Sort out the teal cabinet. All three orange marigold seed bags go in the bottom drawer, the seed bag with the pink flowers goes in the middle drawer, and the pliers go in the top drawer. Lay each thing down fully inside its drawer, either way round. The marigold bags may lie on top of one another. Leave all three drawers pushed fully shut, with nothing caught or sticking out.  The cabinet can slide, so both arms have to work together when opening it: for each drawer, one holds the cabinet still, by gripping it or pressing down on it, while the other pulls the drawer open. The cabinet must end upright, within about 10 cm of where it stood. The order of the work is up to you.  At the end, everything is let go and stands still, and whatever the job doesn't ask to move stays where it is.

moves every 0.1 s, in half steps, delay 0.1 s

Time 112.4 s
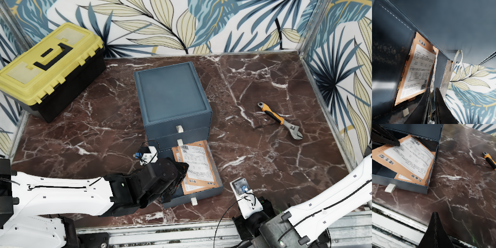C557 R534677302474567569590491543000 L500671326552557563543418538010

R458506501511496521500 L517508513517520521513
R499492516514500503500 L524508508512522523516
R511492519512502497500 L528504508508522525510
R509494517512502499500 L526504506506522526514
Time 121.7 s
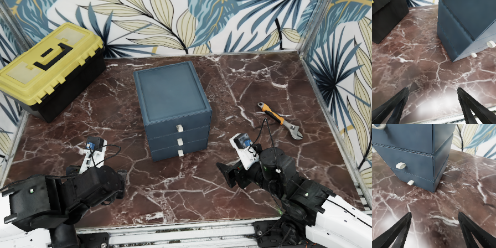C557 R532670334446550567578500563089 L448657316507571571600501490088

hold
hold
hold
hold
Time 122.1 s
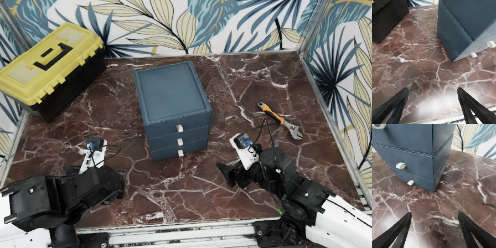C557 R532670334446550567578500563089 L448657316507571571600501490088

done
